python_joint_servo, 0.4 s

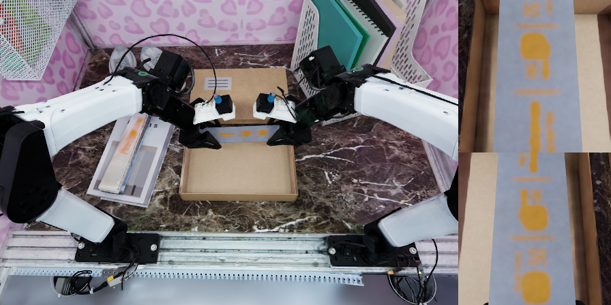R joints 26 85 60 -42 -35 -57, 249 -72 145, 2 65 -76, 100 -1 2, 45. L joints -28 88 61 -42 36 56, 249 63 138, -2 -65 -76, -100 1 2, 54. Camera -119 1 713, 49 5 -87, 2 -100 -4
right.servo_j([0.456, 1.480, 1.039, -0.740, -0.615, -0.993])
right.gripper.move(0.045)
left.servo_j([-0.482, 1.541, 1.066, -0.735, 0.621, 0.983])
left.gripper.move(0.054)

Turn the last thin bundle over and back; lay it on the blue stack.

right.servo_j([0.456, 1.480, 1.039, -0.739, -0.615, -0.993])
right.gripper.move(0.023)
left.servo_j([-0.483, 1.543, 1.066, -0.736, 0.621, 0.983])
left.gripper.move(0.025)
